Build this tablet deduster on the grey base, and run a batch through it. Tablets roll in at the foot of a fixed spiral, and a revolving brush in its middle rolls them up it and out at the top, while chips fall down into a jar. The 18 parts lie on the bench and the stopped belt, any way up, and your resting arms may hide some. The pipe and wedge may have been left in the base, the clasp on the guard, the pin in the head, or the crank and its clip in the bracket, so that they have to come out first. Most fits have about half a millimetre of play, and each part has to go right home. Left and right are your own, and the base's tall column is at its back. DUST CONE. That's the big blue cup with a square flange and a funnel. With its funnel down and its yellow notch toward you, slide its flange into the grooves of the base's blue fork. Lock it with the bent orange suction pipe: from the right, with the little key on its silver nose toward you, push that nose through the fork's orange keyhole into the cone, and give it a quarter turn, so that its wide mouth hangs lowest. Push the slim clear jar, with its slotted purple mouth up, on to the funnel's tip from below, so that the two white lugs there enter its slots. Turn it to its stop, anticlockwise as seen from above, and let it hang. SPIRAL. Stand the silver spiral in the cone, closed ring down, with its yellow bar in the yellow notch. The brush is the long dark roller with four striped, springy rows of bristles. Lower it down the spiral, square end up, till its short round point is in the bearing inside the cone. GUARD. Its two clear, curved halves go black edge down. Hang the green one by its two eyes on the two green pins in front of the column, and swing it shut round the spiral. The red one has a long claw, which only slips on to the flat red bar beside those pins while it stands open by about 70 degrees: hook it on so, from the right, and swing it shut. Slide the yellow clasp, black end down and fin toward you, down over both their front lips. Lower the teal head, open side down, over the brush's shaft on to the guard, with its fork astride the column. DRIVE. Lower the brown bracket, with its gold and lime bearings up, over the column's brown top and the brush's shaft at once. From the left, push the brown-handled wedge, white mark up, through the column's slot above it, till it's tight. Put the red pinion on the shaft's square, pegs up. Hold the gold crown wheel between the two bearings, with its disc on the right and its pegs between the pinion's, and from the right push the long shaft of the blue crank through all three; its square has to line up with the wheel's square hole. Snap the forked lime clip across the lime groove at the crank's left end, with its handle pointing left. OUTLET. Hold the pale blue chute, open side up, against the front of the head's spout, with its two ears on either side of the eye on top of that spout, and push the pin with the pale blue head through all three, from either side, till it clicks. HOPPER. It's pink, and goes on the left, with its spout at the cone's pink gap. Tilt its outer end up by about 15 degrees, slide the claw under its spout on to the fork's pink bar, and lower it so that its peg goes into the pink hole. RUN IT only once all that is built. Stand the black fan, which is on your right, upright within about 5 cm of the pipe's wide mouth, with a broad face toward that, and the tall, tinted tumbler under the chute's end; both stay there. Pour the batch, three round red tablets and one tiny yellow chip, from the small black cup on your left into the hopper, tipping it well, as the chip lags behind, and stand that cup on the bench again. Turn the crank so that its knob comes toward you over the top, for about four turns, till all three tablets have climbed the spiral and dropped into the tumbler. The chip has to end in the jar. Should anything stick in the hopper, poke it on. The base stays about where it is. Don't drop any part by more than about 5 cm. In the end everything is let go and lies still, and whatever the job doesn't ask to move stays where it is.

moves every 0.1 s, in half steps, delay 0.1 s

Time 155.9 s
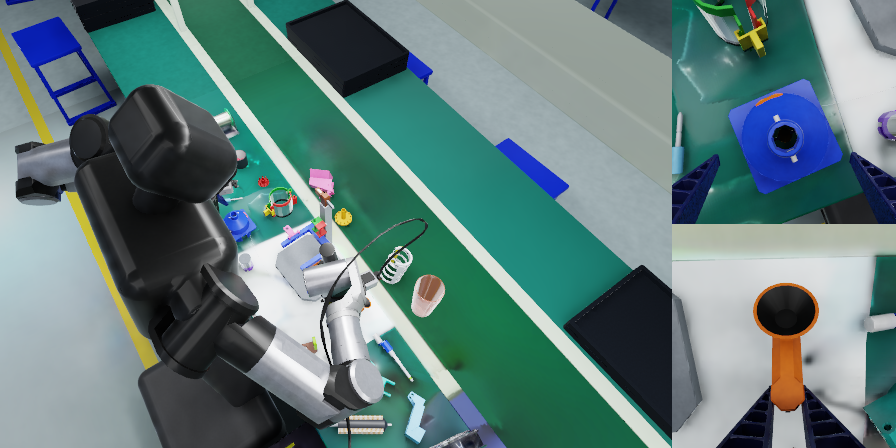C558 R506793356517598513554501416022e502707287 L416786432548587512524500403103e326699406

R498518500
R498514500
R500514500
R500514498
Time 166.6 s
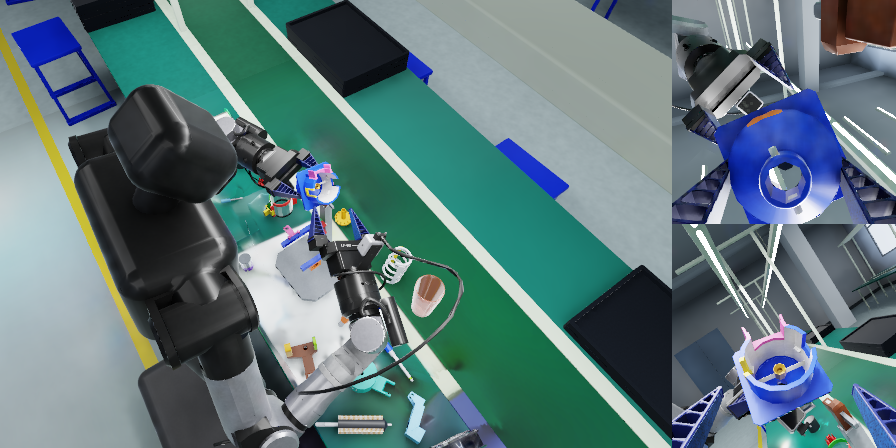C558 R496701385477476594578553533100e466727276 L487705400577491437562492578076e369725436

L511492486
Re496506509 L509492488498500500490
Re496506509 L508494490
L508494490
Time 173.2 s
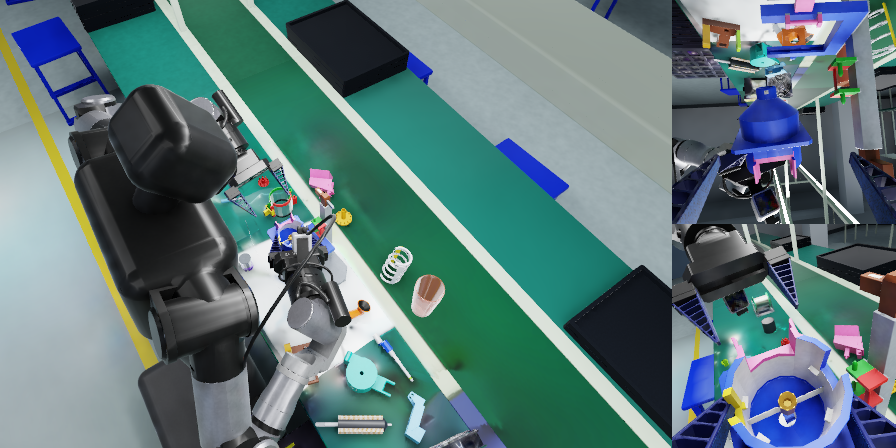C558 R468738388472526592596515525076e454724267 L456738409555553435578496562102e351699450

R459554489486496481490 L465542501517508518500
R461546489489496485490 L469536499515508516500
R465548490490498488490 L469534499513506515500
R467556491488498487490 L467538501515508518500
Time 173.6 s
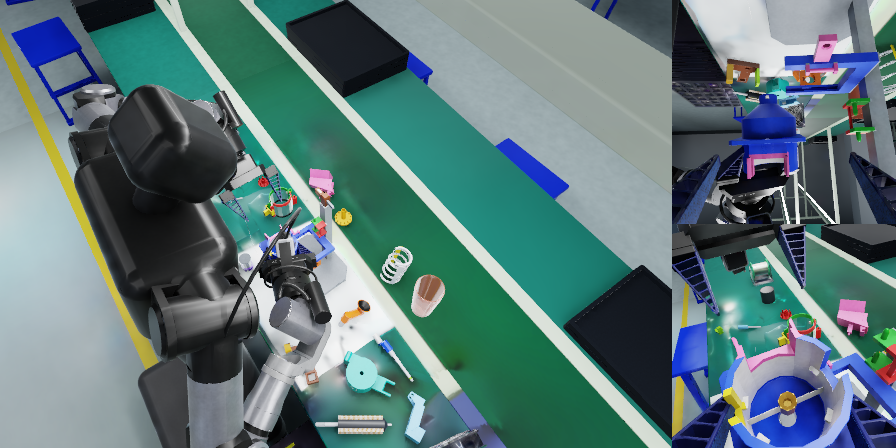C558 R462749386475538589597505525076e450723265 L450746410545566440581499559102e352694453

R468556489488498491490e486490489 L467536499515508518500
R474550490491498494490e499490487 L484518499508504510500
R477544491493498496490 L495504497
R483536492495498497490
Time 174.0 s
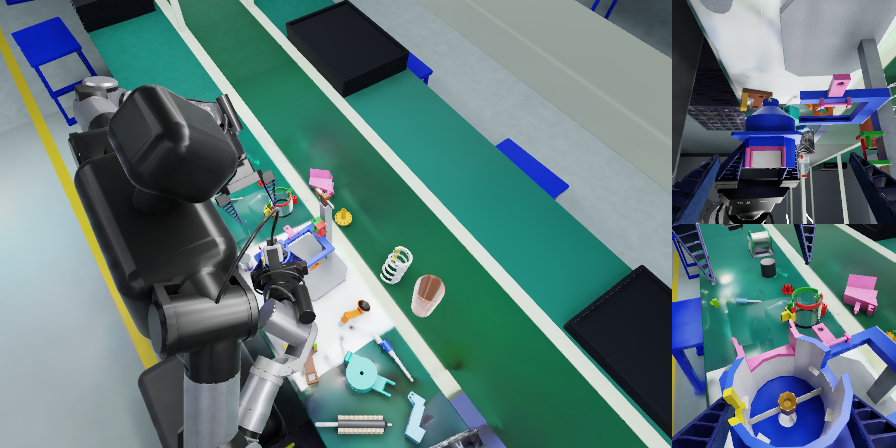C558 R457760384476546586597501526076e447722264 L446751411538573443583501556102e353692455

R487528495
R490524498496500499490e514494491
R490520498e523494491
R492514498498498498490
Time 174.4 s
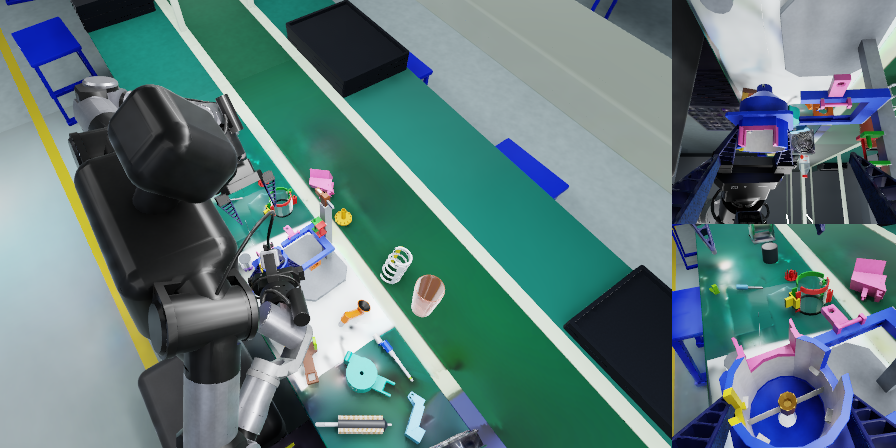C558 R455764383477548585597501526076e447721263 L446751410538573443583502556102e353692455

R493512496
R496506499
R496508499498500498490e517496496
R498510502e521498496
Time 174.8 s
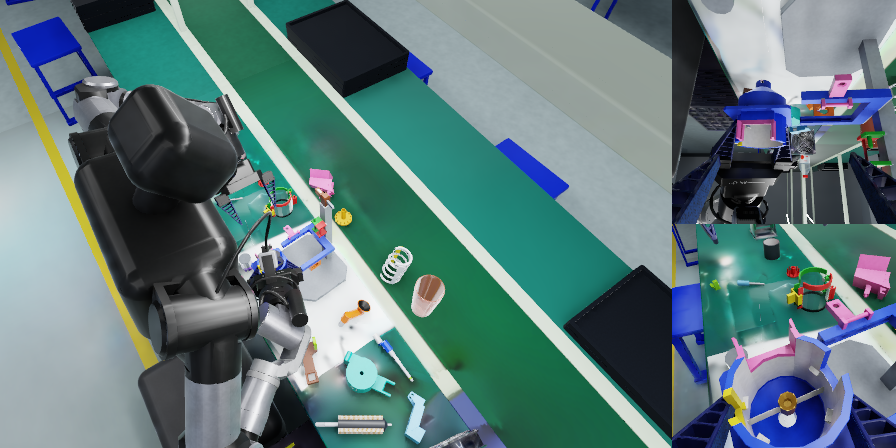C558 R454767383478549584597500526076e449720262 L446751410537573443583502556102e353692455

R496510501498498500490
R500510502
R500506500
hold
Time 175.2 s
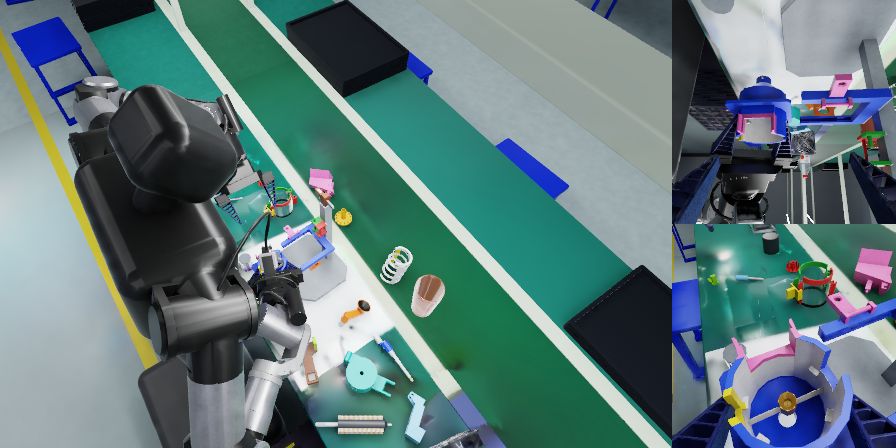C558 R454768383477550584597500526076e451720262 L446751410537573443583502556102e353692455

hold
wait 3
R501500504
R507500508500498498490
R510500510
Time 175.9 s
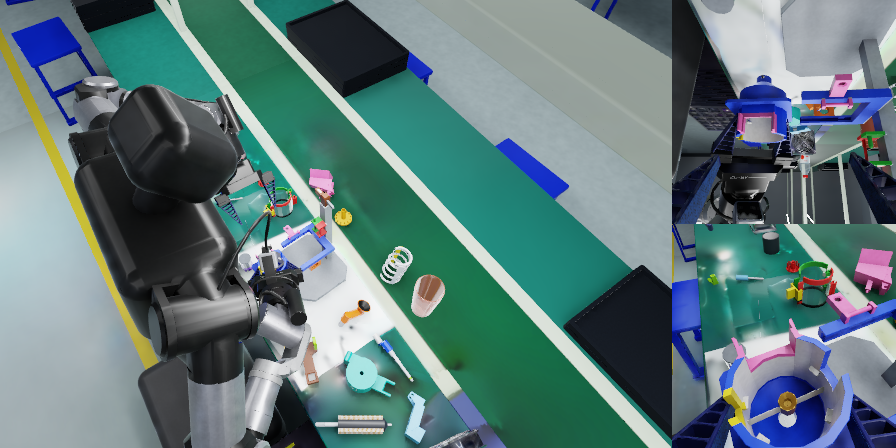C558 R455768384477550584596499527076e452721263 L446751410537573443583502556102e353692455

R510500510
R510500508
R511500506e521502505
R509500506e522500503
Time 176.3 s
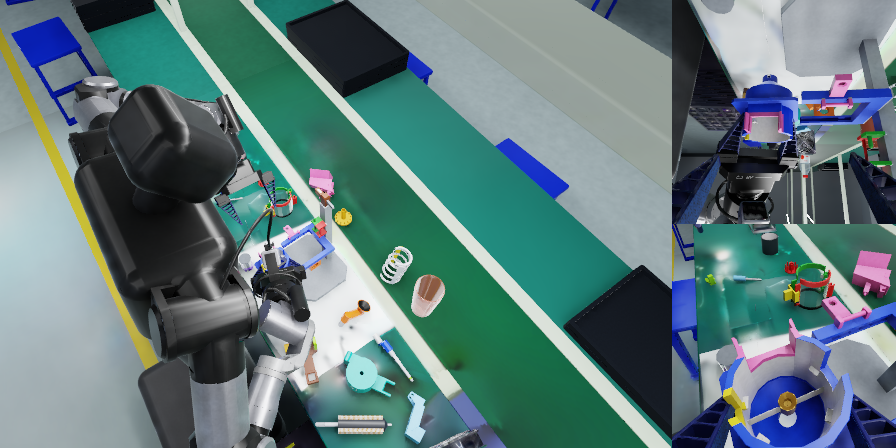C558 R457768385477550584596499527076e454722264 L446751410537573443583502556102e353692455

R505502503
R505502503
R505500503
R505500503
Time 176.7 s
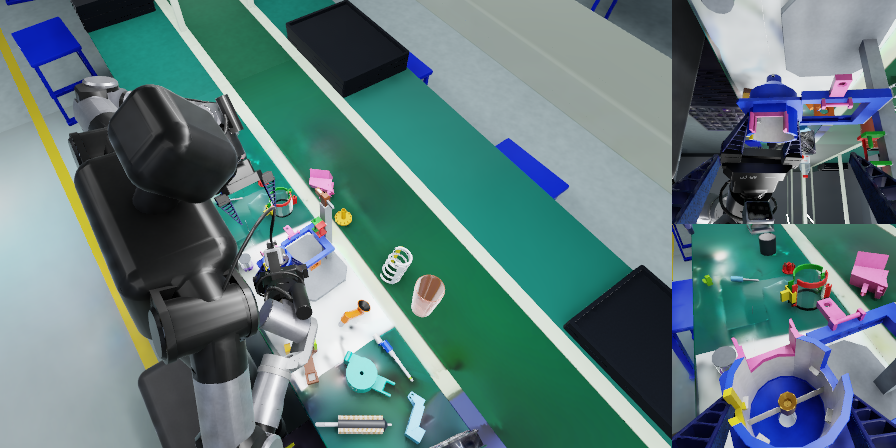C558 R457768386477550583596499527076e456722265 L446751410537573443583502556102e353692455

R507500504
R507500504
R507500506
R512500509
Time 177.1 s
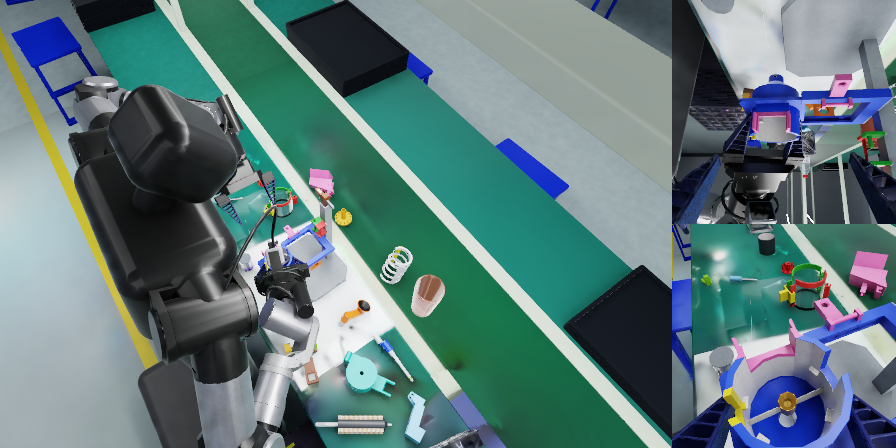C558 R458768386476550583596499528076e457722265 L446751410537573443583502556102e353692455

R517500514
R500500500500500500490
R500500500
hold
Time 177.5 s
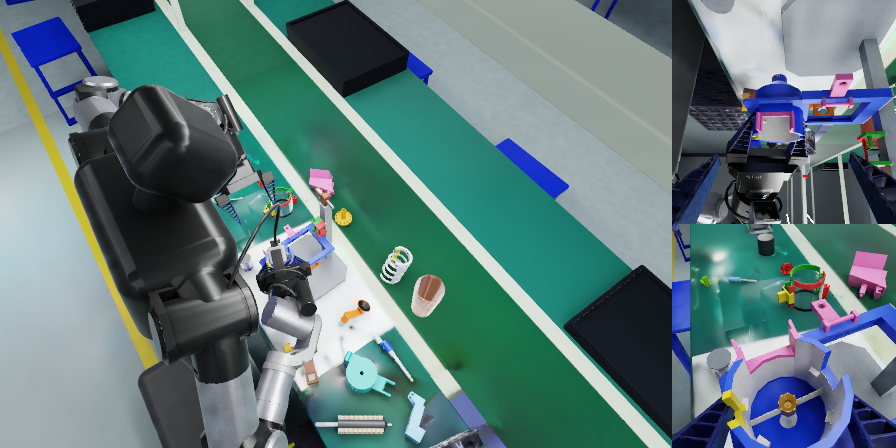C558 R458768387476550583596500528076e458723266 L446751410537573443583502556102e353692455

hold
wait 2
R500500500498502502490
R498500498498504502490
hold
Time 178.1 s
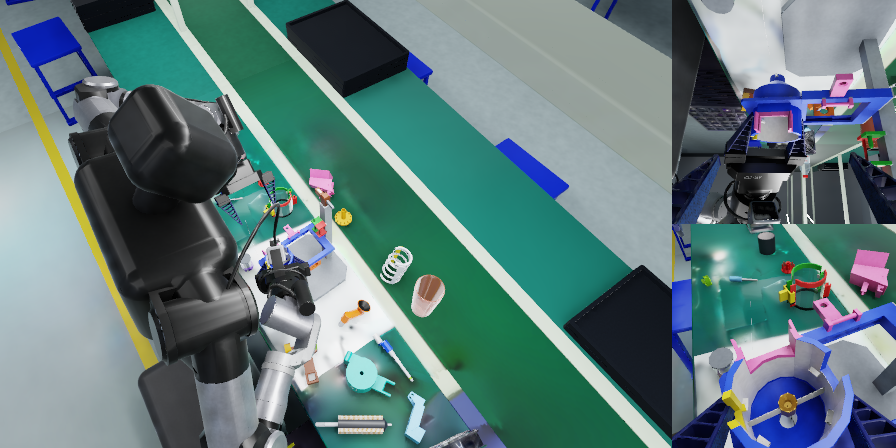C558 R458768387477551583596500527076e458723266 L446751410537573443583502556102e353692455

R500500500
R503500503
R503500503
R503500503
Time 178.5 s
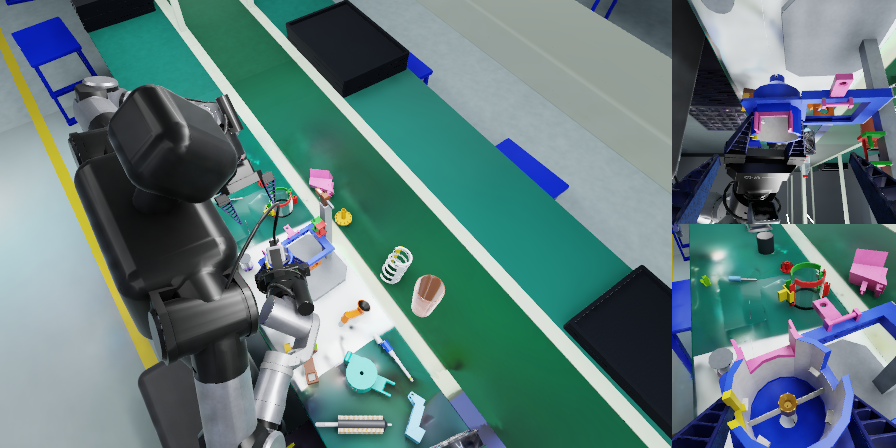C558 R458768387477551583596501527076e457723266 L446751410537573443583502556102e353692455

R503500503
R506500501
R505500503
R503500503
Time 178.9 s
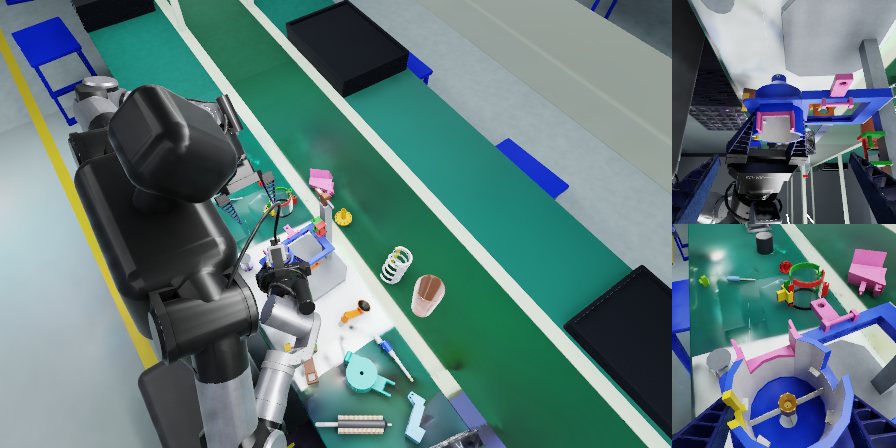C558 R459768388477551583596501527076e458723267 L446751410537573443583502556102e353692455

R503500503
R509500506
R514500509
R511500506
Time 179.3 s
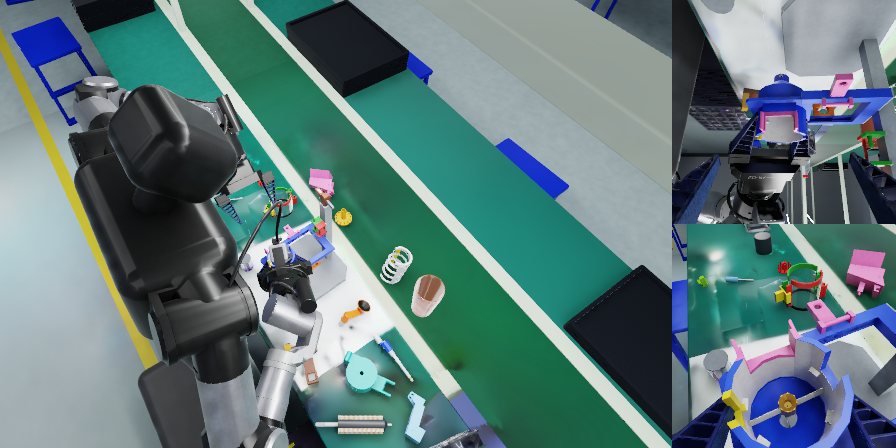C558 R461768389477551583596501527076e459724268 L446751410537573443583502556102e353692455

R510500508
R514500511
R511500506
R511500506
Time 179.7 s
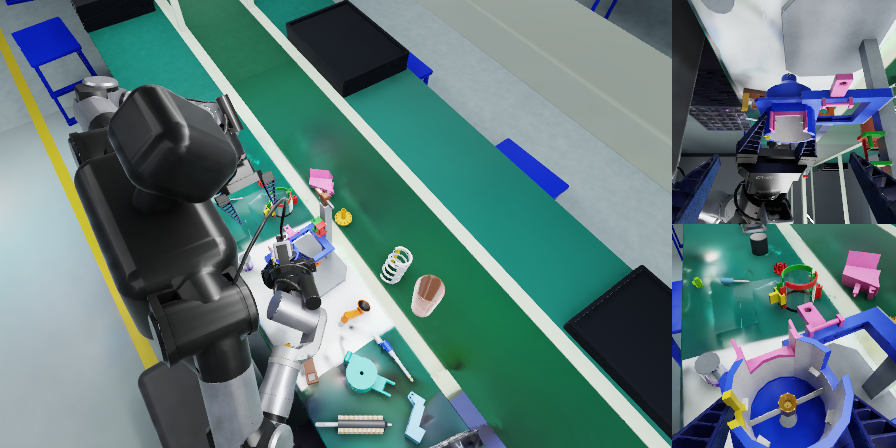C558 R463768390477551583596501527076e461725270 L446751410537573443583502556102e353692455

R514500509
R518500512
R518500512
R510500508
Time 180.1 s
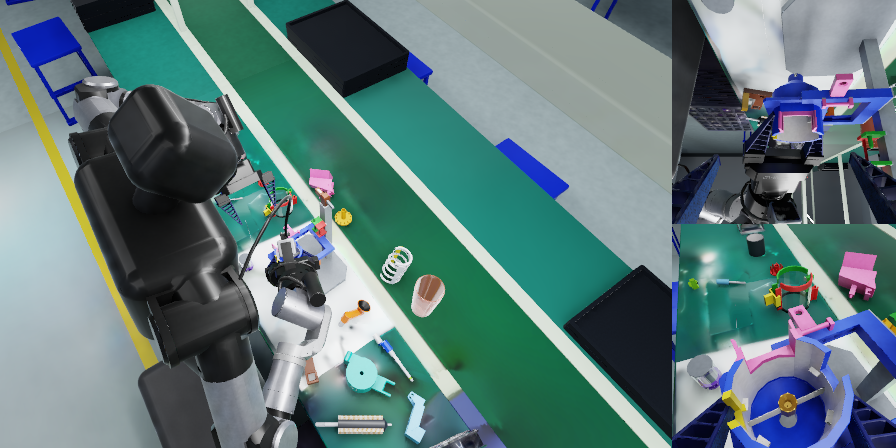C558 R465768393477551583596501527076e463726272 L446751410537573443583502556102e353692455

R510500508
R514500509
R511500506
R511500506
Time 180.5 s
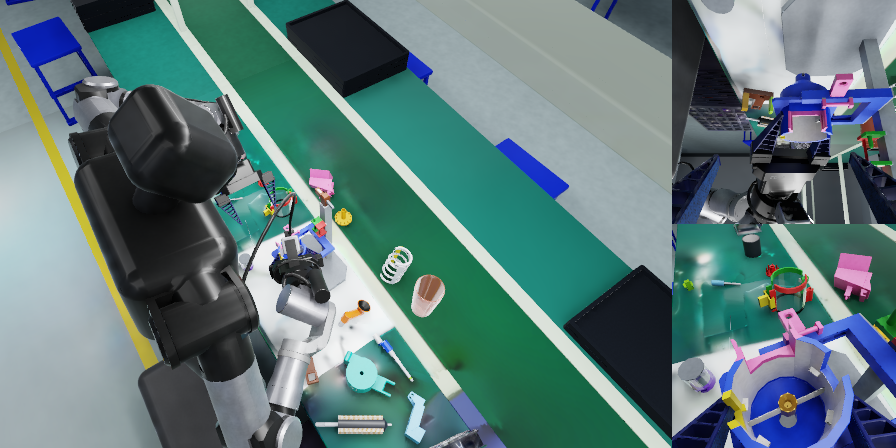C558 R467768394477551583596501527076e465726274 L446751410537573443583502556102e353692455

R514500509
R512500509
R512500509
R514500509
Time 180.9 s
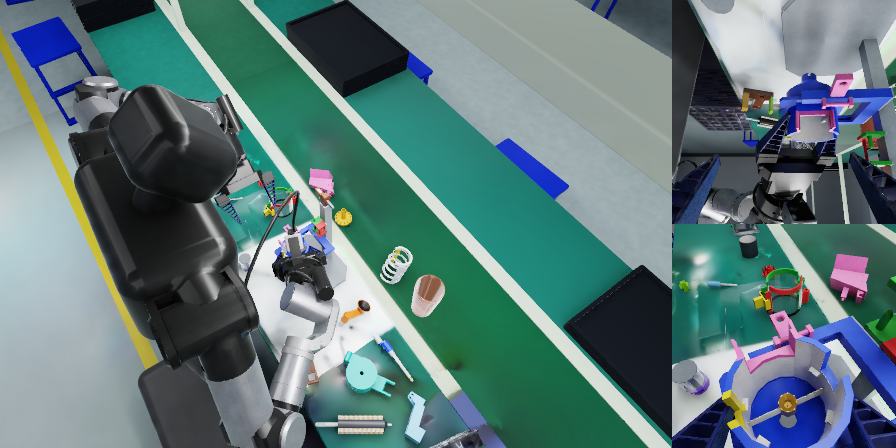C558 R469768396477551583596501527076e466727275 L446751410537573443583502556102e353692455

R516500512
R516500512
R511500506
R509500506
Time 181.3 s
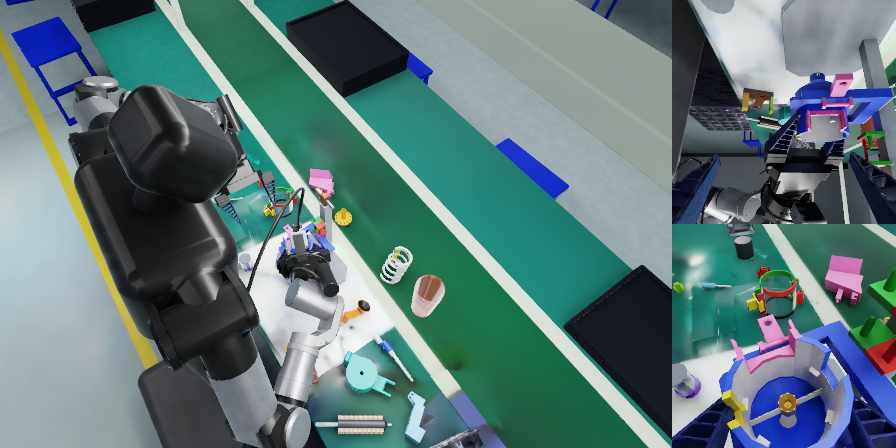C558 R472768398477551583596501527076e468727278 L446751410537573443583502556102e353692455

R511500506
R507500504
R507500504
R509500506
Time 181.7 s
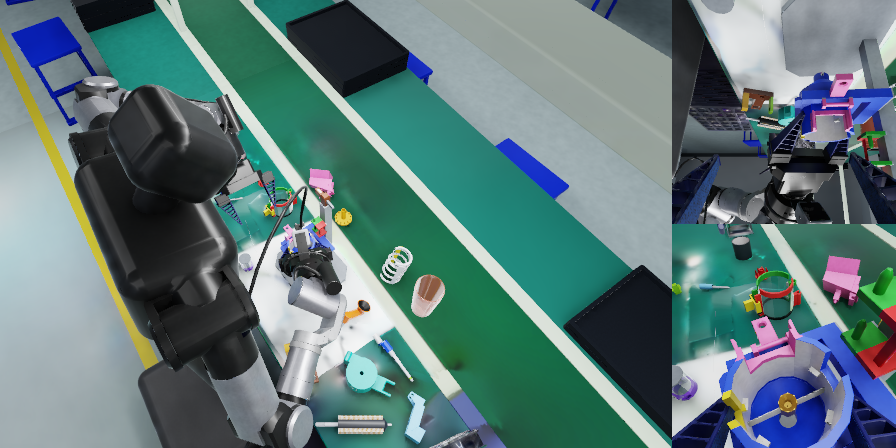C558 R473768399477551583596501526076e469727279 L446751410537573443583502556102e353692455

R509500506
R507500504
R505500503
R507500504
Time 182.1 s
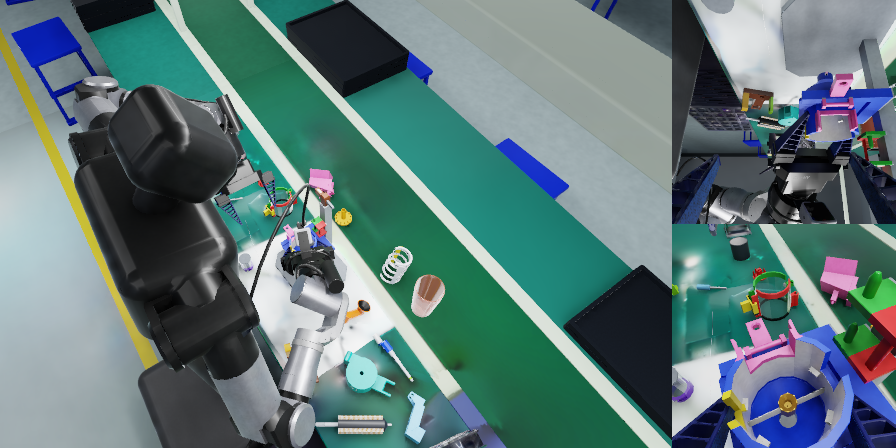C558 R474768400477551583596501526076e470728279 L446751410537573443583502556102e353692455

R505500503
R504500501
R500500500
hold
hold
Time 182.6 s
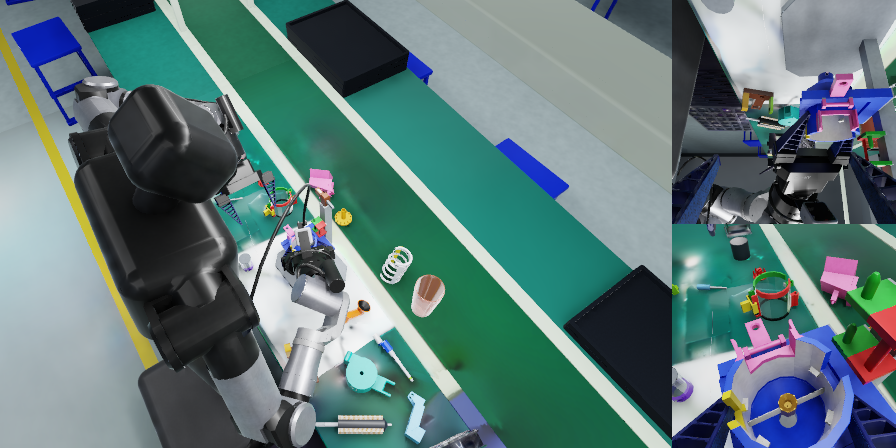C558 R474768400477551583596501527076e470728280 L446751410537573443583502556102e353692455

hold
hold
R500500500500500500514
R500500500500500500512
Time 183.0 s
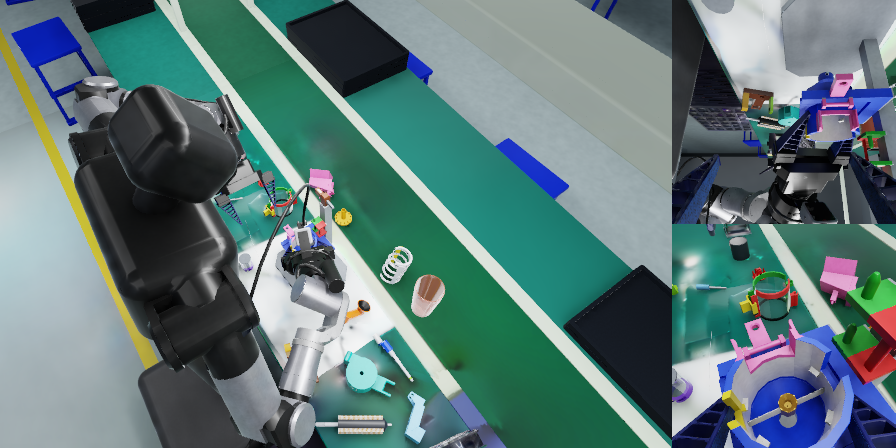C558 R474768400477551583596501526078e470728280 L446751410537573443583502556102e353692455

R500500500500500500509
hold
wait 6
R504490482
R510480465
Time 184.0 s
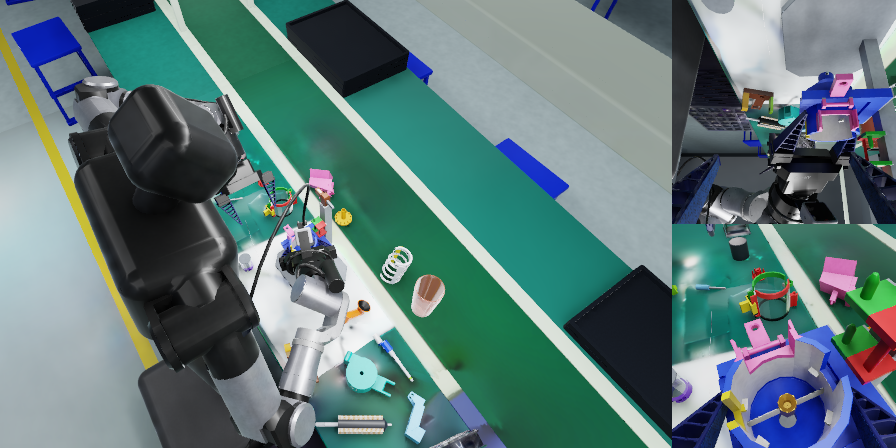C558 R475767398477551583596501526087e471725276 L446751410537573443583502556102e353692455

R516470446
R518464438
R521470441495504503500
R522480447490508506500
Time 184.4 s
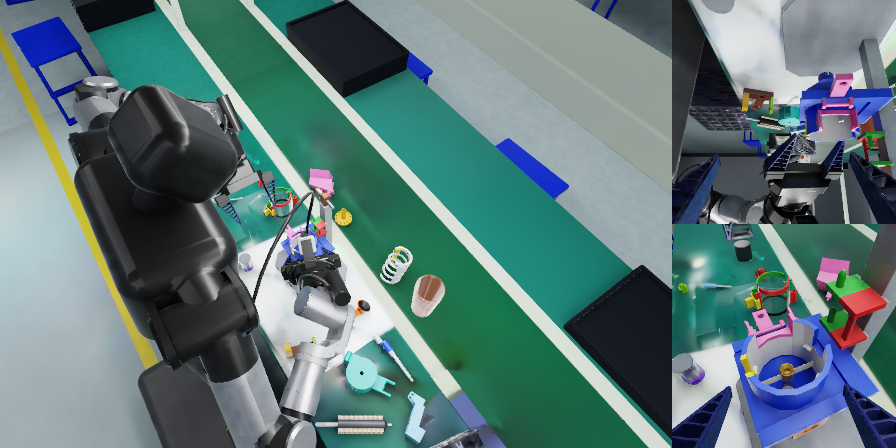C558 R478761387477552583597503525087e472721269 L446751410537573443583502556102e353692455

R522496458483514511460
R522508466478518516460
R522512472478520518473
R526512475478520516492
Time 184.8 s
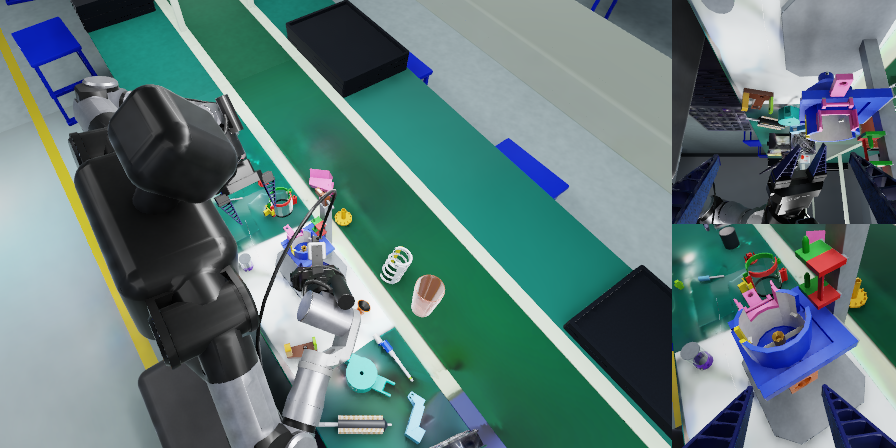C558 R483762379481562576598519509047e474717266 L446751410537573443583502556102e353692455

R526514475478520516500
R526514473477520513500
R524516473477522511500
R524514475479522512500
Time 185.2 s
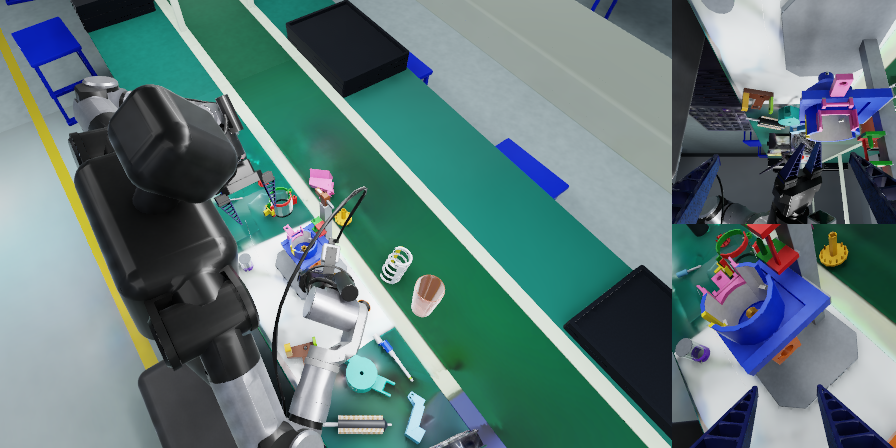C558 R487765374485571569596528492047e476717267 L446751410537573443583502556102e353692455

R522514476479522510500
R526516475478524507500
R520518476478524505500
R519518478481524504500e499514516
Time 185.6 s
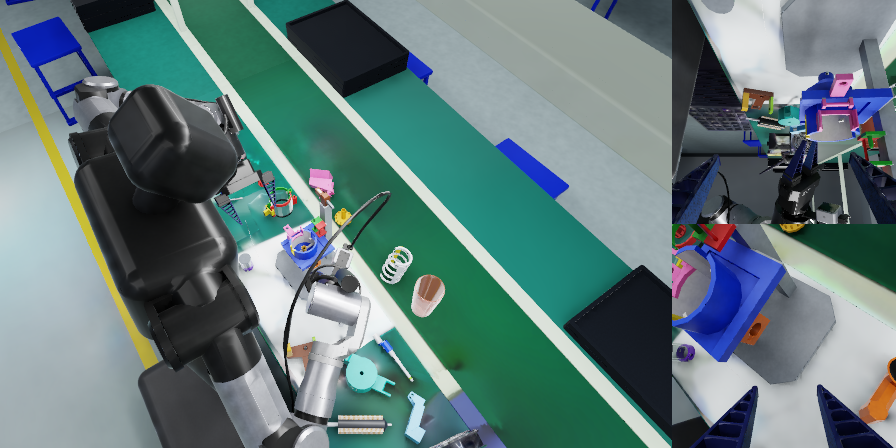C558 R492769368493582557589531467047e478718270 L446751410537573443583502556102e353692455

R517518479481524502500e496516518
R519518478480526500500
R515520479480526498500
R515522479480528498500
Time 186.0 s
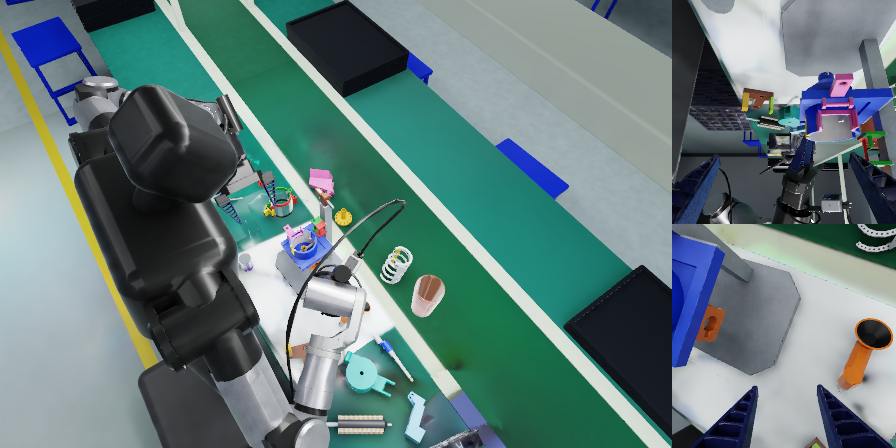C558 R496773363502589546582525448047e478721273 L446751410537573443583502556102e353692455

R513524478480528496500
R515524479479526495500
R513522480479526495500
R517522479479526495500
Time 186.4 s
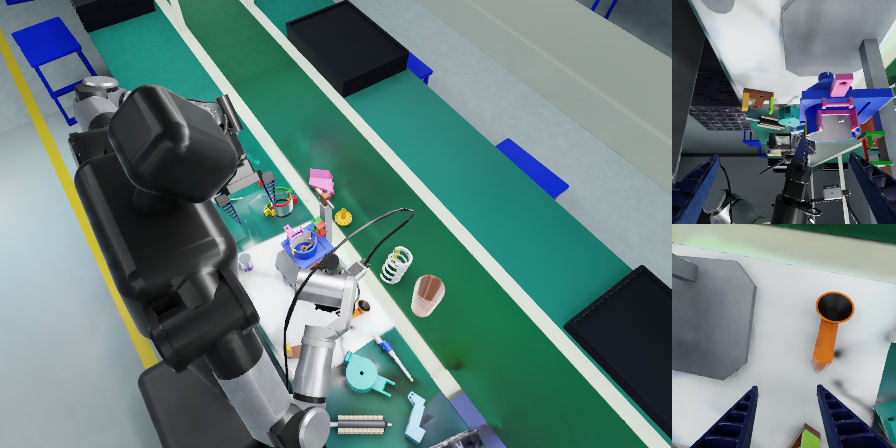C558 R500778358514594530569513429047e479723279 L446751410537573443583502556102e353692455

R513526478480526496500e523500526
R517526479480526496500e527496524
R512516484486514497500
R507518497496504499500
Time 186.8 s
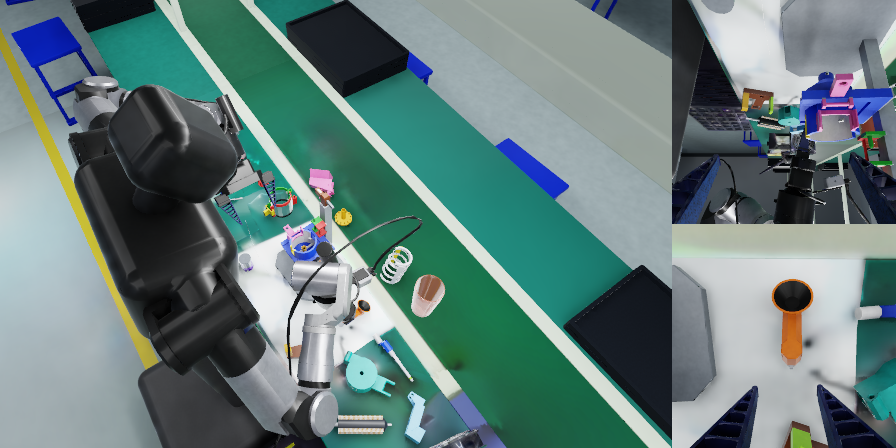C558 R503782355520597516556502417047e482724283 L446751410537573443583502556102e353692455

R504524501
R502524498498502500500e517488498
R502520498e523486499
R507516497
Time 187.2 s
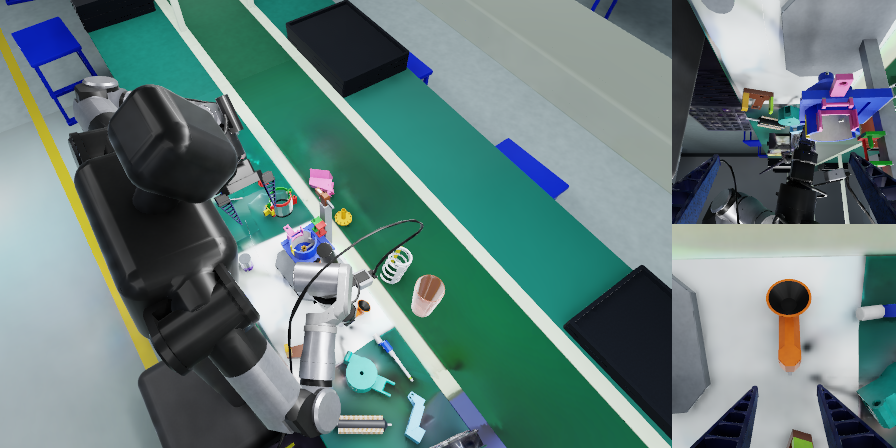C558 R504787355521597516555502417047e483723284 L446751410537573443583502556103e353692455

R502514498
R504512499496500499500
R504512499e516492503
R504510501e516490500
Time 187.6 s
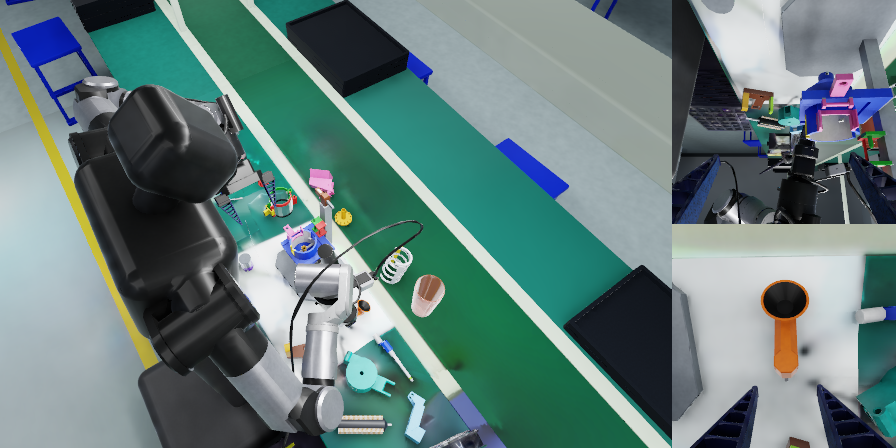C558 R504789355521597514555501416047e484723284 L446751410537573443583502556103e353692455

R503508497
R500506498
hold
hold
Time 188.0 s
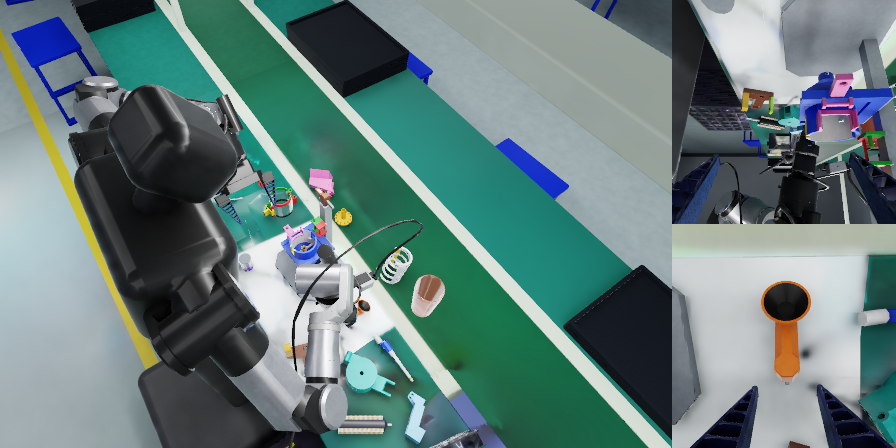C558 R504790355521597514555500417047e486722284 L446751410537573443583502556103e353692455

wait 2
R504516501
R505528503
R502530502500502500500
R500526500
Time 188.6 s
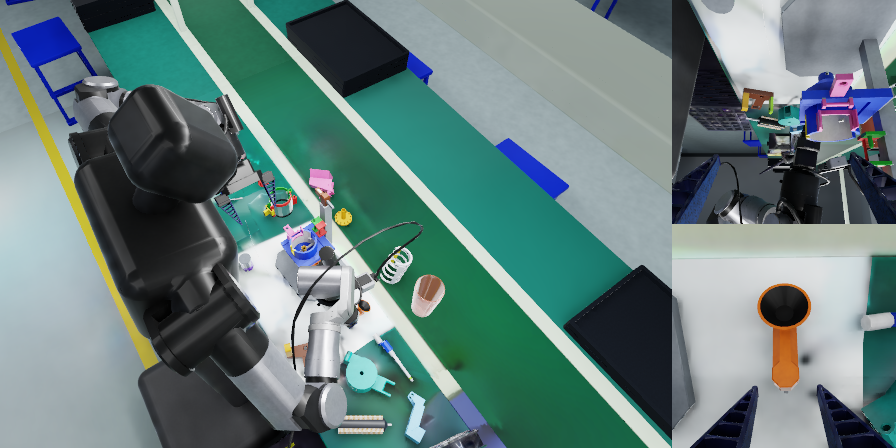C558 R505794356521597514555500416047e485722285 L446751410537573443583502556103e353692455

R500520500
R500516502
R500514502
R500512502
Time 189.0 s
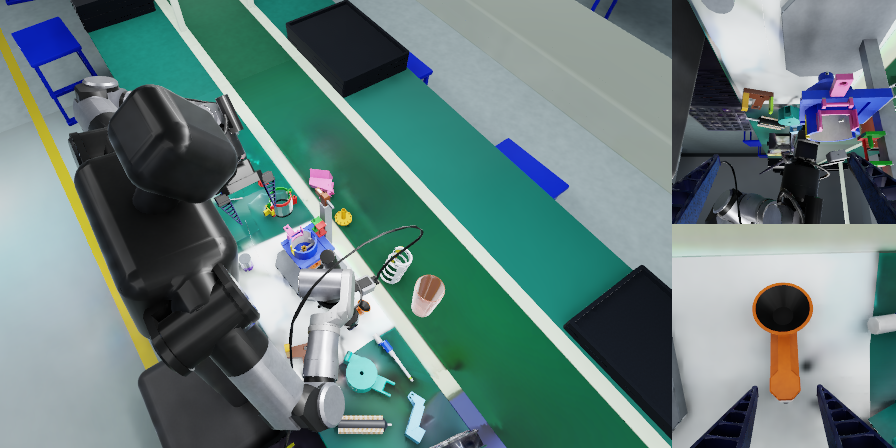C558 R506797356521597514554500416047e484723285 L446751410537573443583502556103e353692455

R500512502
R500512502
R500510502
R500506500500500502462
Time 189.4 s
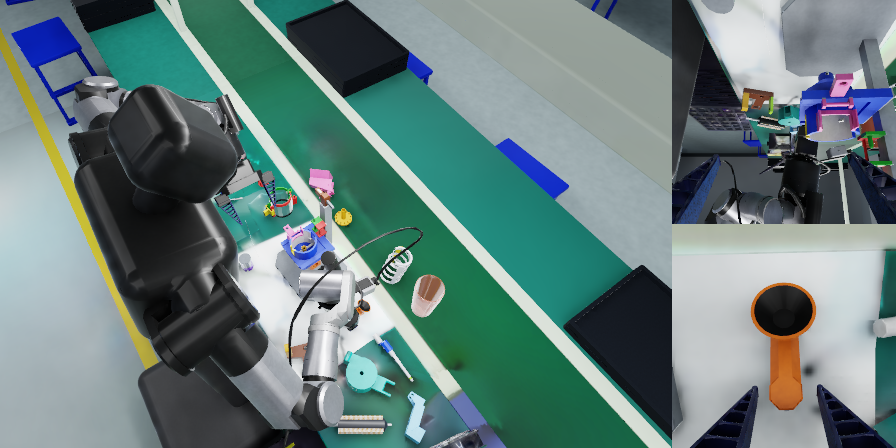C558 R506799356521597514554500416047e484724285 L446751410537573443583502556103e353692455

R498502500500500502462
R500500502500500500476
R500498502500500500488
R500498502500500500488
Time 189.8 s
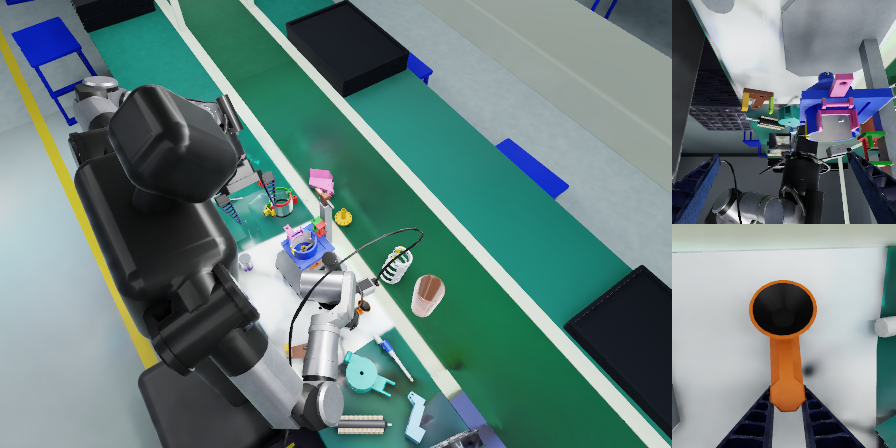C558 R506800356521597513554500416022e484724286 L446751410537573443583502556103e353692455

R500500502500500500488
hold
hold
hold
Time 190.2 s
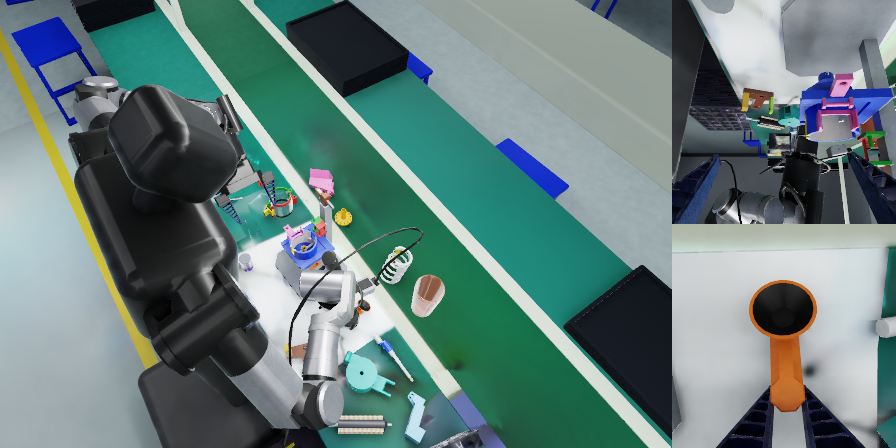C558 R506799356521597513554500416022e484723286 L446751410537573443583502556103e353692455

hold
R500478500
R500456500
R503438507506500499490
R500436510510502500490
R498466520520506502490
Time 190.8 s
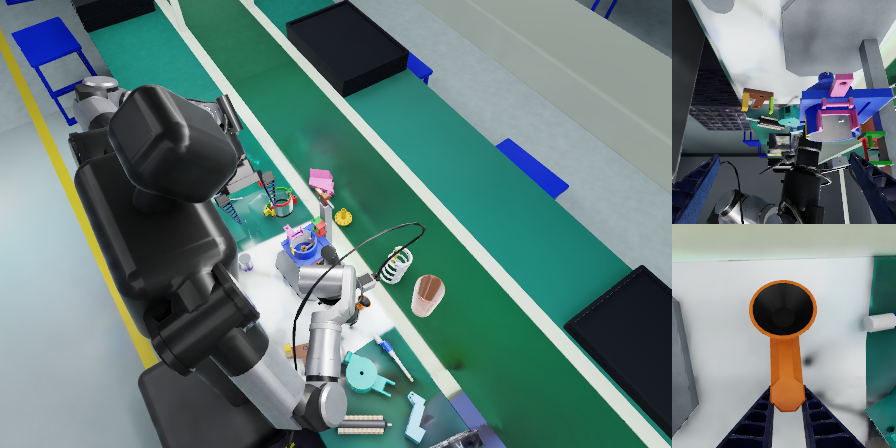C558 R506789357520597516553503416022e484722283 L446751410537573443583502556103e353692455

R494496527530510504490
R491510523533512507490
R493510523533512507490
R493512523531510507490
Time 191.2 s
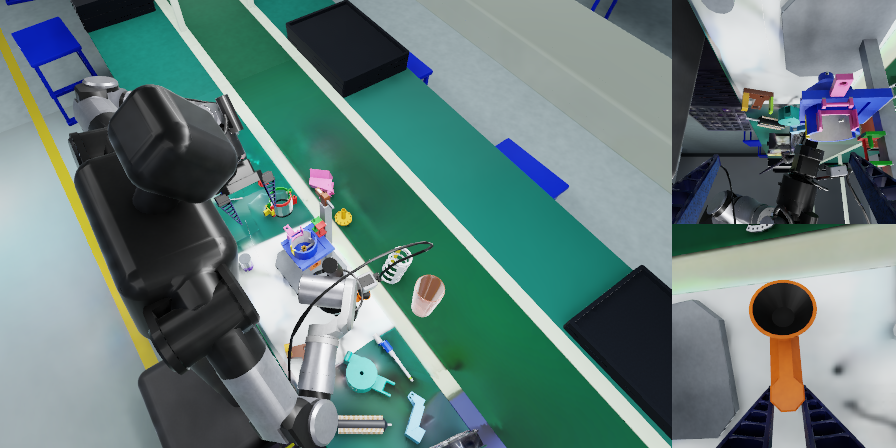C558 R504789365518590540546528416022e478722276 L446751410537573443583502556103e353692455

R492512525531510507490
R493514523531512507490
R491514523533512507490
R491512521533512509490
